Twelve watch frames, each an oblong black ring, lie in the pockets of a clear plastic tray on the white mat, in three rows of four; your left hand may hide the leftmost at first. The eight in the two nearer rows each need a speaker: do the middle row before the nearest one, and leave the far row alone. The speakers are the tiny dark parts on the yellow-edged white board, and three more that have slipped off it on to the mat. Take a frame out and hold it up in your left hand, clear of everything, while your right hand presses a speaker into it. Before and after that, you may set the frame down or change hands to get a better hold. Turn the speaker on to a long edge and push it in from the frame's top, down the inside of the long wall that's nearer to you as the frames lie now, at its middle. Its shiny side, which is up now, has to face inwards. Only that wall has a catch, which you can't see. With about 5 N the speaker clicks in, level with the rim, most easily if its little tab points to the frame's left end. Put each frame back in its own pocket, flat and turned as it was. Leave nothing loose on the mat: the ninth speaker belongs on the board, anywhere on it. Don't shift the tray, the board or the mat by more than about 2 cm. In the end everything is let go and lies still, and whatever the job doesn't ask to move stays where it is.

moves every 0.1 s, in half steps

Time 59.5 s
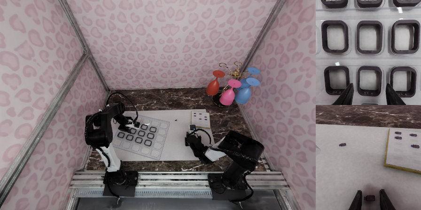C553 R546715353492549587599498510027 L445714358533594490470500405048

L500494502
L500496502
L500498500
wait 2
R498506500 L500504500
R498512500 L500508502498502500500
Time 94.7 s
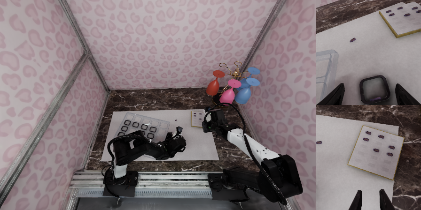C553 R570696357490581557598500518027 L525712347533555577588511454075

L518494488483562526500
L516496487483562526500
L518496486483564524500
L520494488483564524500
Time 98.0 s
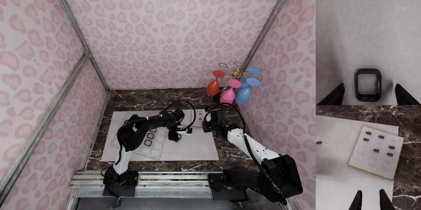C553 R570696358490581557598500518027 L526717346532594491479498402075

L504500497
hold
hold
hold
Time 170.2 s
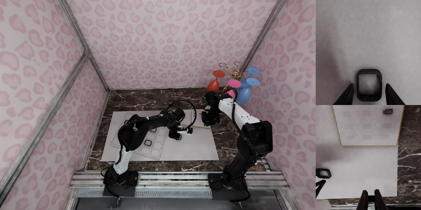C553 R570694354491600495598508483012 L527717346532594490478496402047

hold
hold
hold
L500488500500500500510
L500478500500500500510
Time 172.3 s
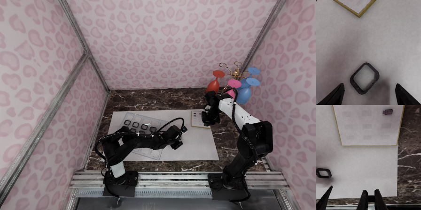C553 R570694354491600496598508483012 L526713342549576543554512417076

L520450528526442458500
L516456529526442458500
L514462530524440458500
L508474529522440461500
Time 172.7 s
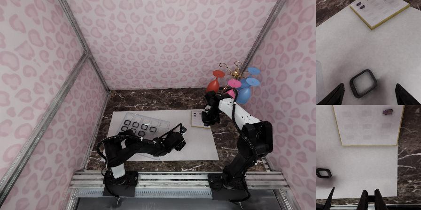C553 R570694354491600496598508483012 L529710342547564561573510433076

L501480526521440463500
L495480526521440465500
L493478526523440463500
L493478526523440463500
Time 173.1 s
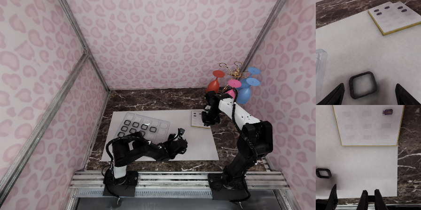C553 R570694354491600496598508483012 L529712342538555574587506450076

L495474524521444465500
L499468525521448465500
L499476523517462474500
L496492519513474485500
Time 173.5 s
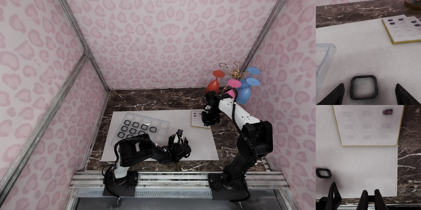C553 R570694354491600496598508483012 L528712344526546585596499471076

L495498515509482492500
L497502513507488496500
L500500510505492497500
L502502510506492499500
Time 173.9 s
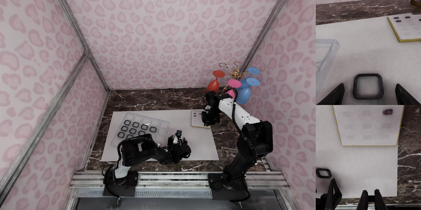C553 R570694354491600496598508483012 L527715344523546586597500474076

L502504508506494499500
L502504508504494499500
L502502508506494499500
L502500508506494499500
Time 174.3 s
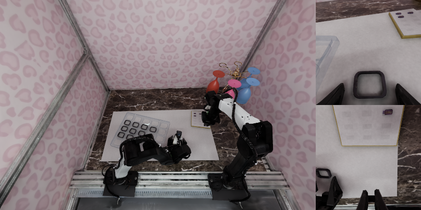C553 R570694354491600496598508483012 L526717344521547586597502475076

L502502508506494499500
L504496509506494499500
L504496507506496499500
L504494507504496499500
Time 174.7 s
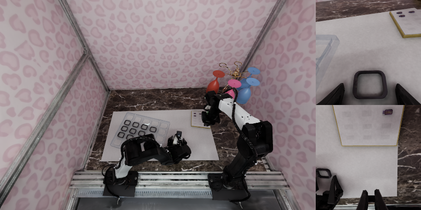C553 R570694354491600496598508483012 L526718344521547586597502475076

L502494508504496499500
L502494508504496499500
L502494508504496499500
L501494506504496499500
L501494506
L499496504
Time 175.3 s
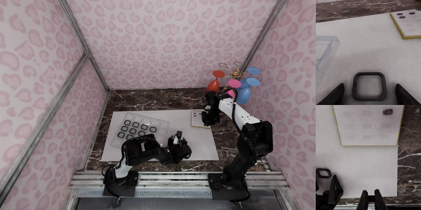C553 R570694354491600496598508483012 L526717345520546587597502476076

L500496502
hold
hold
hold
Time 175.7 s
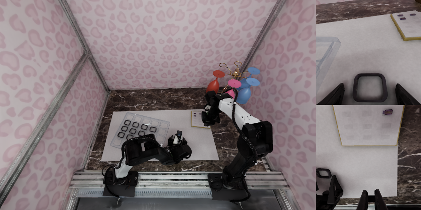C553 R570694354491600496598508483012 L526717345519545587597502477076

hold
L500500500500500500460
L500500500500500500460
L500500500500500500460
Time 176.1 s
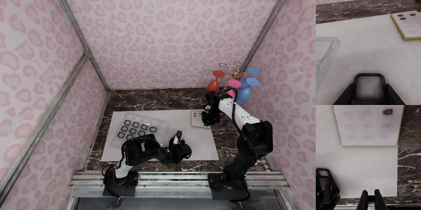C553 R570694354491600496598508483012 L526717345519545587597502477047

L500500500500500500460
L500500500500500500460
L500500500500500500460
L500478500
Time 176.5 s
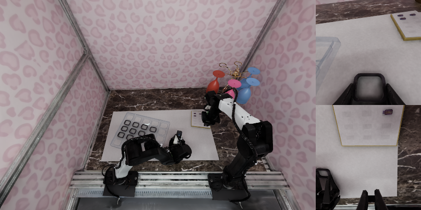C553 R570694354491600496598508483012 L526717345519545587597502477047

L500456500
L503430514510500498490
L504404530522500497490
L506414529522500497490
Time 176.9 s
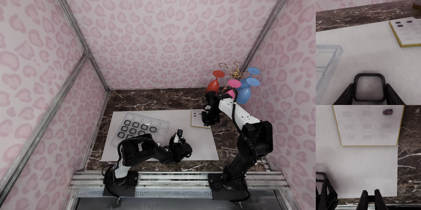C553 R570694354491600496598508483012 L527711346519542589597504477047

R487498507 L506424550530500498490
R472494512 L508428570536498497490
R470494512502500502490 L510438565536498495490
R450498515 L509452563538500498490
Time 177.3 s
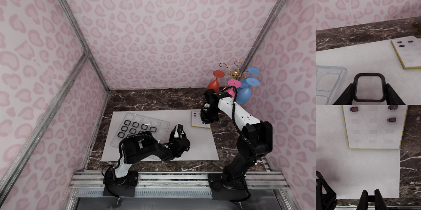C553 R567691356490600500598509484012 L527704355518528594598507479047

R434504518494500499490 L515454560541502500490
R435504520494502499490 L515452554538502496490
R431506521492502500490 L512448547536502495490
R431506514490504500490 L511446534533502493490
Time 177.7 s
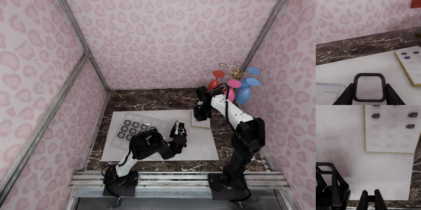C553 R556689361489599502598511486012 L528702363517514598598512481047

R423504520490504500490 L512452528531504493490
R442508508489504498490 L510462520523504495490
R444510506489504498490 L504470511518504496490
R440512506489506498490 L505472505511506496490
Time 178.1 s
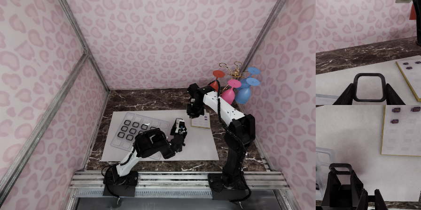C553 R546686365488599502598512486012 L529699366517504599598512483047

R433510514489504498490 L507478503507506496490
R427520511489502498490 L507486503506506499490
R437528503489502498490 L507490503504506499490
R448532497487504497490 L507492503
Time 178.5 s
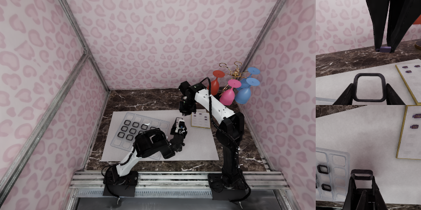C553 R535685369487599503598514486012 L529697366517501599598511483047

R466530495489504496490 L506496501
R478538490491504496490 L504500499
R488544484491502496490
R490550484491502496490
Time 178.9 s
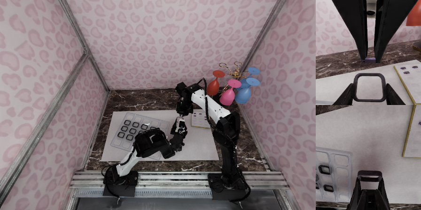C553 R532688368488599501598512485012 L530696366519501598598511481047

R488548484493500497490
R488538490
R488534490
R490530490
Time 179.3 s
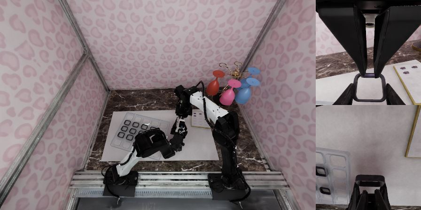C553 R531692367488599500598511485012 L530696366519500598597511481047

R491530488
R493524487
R494512491
R494506493
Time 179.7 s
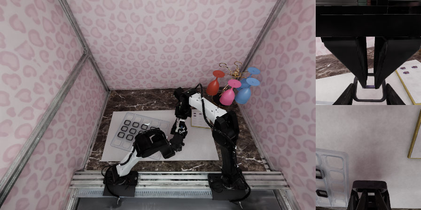C553 R530696367489599499598511485012 L530696366519500598597511481047

R494502493
R496502491
R496502491
R496502493
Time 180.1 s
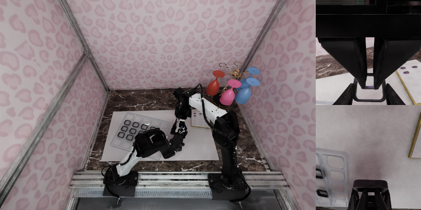C553 R530696366489599499598511485012 L530696366519501598597511481047

R497502496
hold
hold
hold
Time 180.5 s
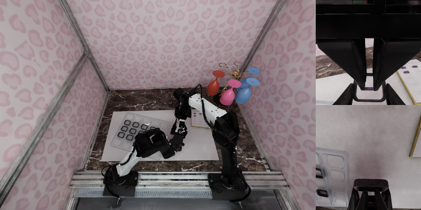C553 R530696366489599499598511485012 L530696366519501598597512481047

hold
hold
R500502498
R499502496
R499502496
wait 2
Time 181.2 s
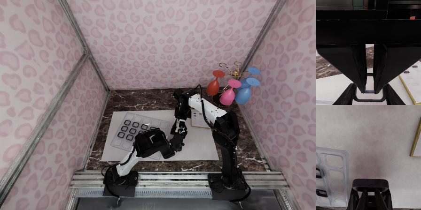C553 R530696365489599498598511485012 L530696366519501598597512481047

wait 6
R500504500498500498490
R500506500
R502510500
R502516500495500497490
R502520500493500497490
R502522500493500495490
R502526498493500495490
R502530500491500496490
R502534500491500494490
R502538498491500494490
R502540498489500494490
R504540497489500494490
R503540504491500494490
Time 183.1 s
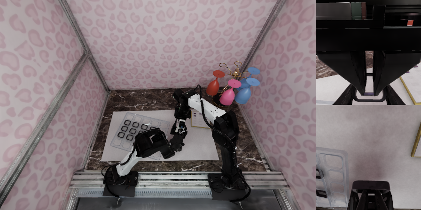C553 R529698365489599497598511484012 L530697366519501598597512481047

R502538510495500495490
R501536516497500496490
R501532516
R504536518
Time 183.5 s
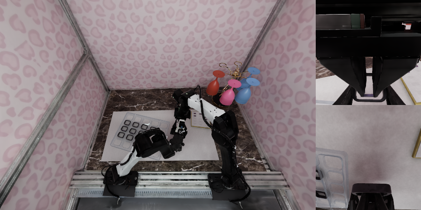C553 R529699365489599497598511484012 L530697366519501598597512481047

R504538518
R504538518
R502536518
R503532516
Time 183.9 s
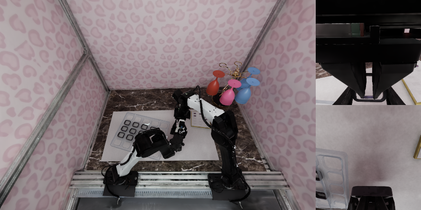C553 R529699365489599496598511484012 L530697366519501598597512481047

R503530516
R503530516
R503530516
R503526514 L502496500
R503516514 L502488502
